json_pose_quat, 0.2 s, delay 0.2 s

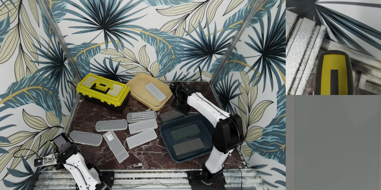R 374 -200 136, 30 -18 -94, -59 -81 -3, 67. L 70 500 95, -5 70 -71, 93 29 22, 27. Camera -112 54 883, 63 -1 -78, -1 -100 1
{"right": {"position": [0.374, -0.200, 0.136], "rotation": [0.043, 0.936, -0.305, 0.172], "gripper": 0.067}, "left": {"position": [0.070, 0.500, 0.095], "rotation": [0.233, -0.517, -0.767, -0.299], "gripper": 0.027}}

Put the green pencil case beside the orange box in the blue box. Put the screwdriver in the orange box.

{"right": {"position": [0.313, -0.207, 0.157], "rotation": [0.101, 0.858, -0.447, 0.233], "gripper": 0.040}, "left": {"position": [0.096, 0.461, 0.145], "rotation": [0.217, -0.524, -0.759, -0.319], "gripper": 0.001}}
